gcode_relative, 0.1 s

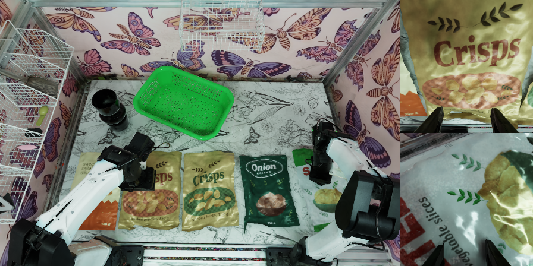R 268 -424 51, -19 -34 -92, -92 39 5, 45. L 220 212 102, 0 -2 -100, 1 -100 2, 53. Camera 19 14 897, 45 1 -89, 1 -100 0

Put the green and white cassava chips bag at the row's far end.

T1 G91 G1 X-0.5 Y0.1 Z-7.0 A0.2 B0.3 C0.1 S42.7
T2 G91 G1 X0.0 Y0.0 Z0.0 A0.0 B0.0 C0.0 S53.5
